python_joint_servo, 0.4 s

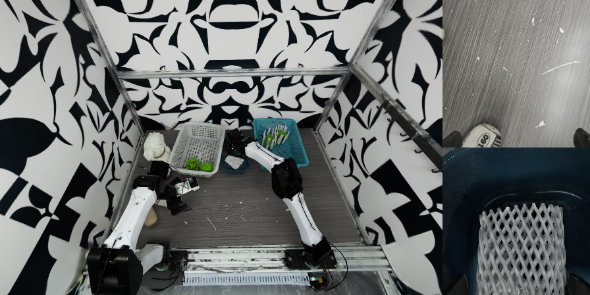R joints 32 144 126 -42 9 35, 533 -10 47, 50 13 -85, -6 -98 -18, 89. L joints -2 66 53 -63 27 64, 210 215 144, 17 -47 -87, -94 -33 0, 91. Camera -127 63 907, 63 0 -78, -1 -100 0
right.servo_j([0.552, 2.509, 2.199, -0.740, 0.156, 0.618])
right.gripper.move(0.089)
left.servo_j([-0.042, 1.154, 0.925, -1.095, 0.467, 1.122])
left.gripper.move(0.091)

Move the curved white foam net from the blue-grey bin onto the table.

right.servo_j([0.542, 2.583, 2.258, -0.732, 0.158, 0.602])
right.gripper.move(0.090)
left.gripper.move(0.092)
